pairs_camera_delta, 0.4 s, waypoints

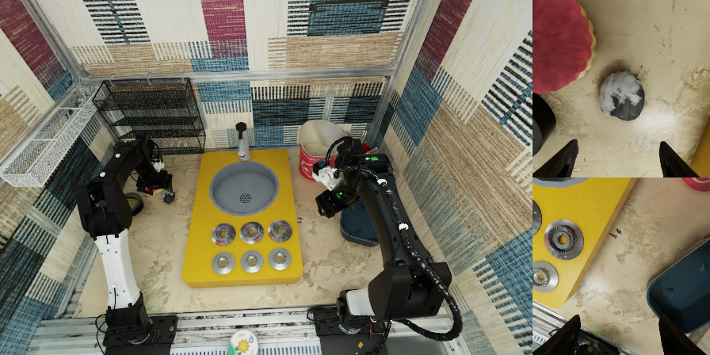R 193 84 750, -13 44 89, 85 -42 33, 71. L -411 53 985, 5 59 81, 100 -10 1, 73. Camera 853, -2 -64 -77

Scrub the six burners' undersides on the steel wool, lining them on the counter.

R: position x=+0 y=+0 z=+0 rotation rx=-0.1 ry=-0.1 rz=+0.0 grip=-1 | L: position x=+0 y=-6 z=-5 rotation rx=+1.1 ry=+0.0 rz=+0.0 grip=+1
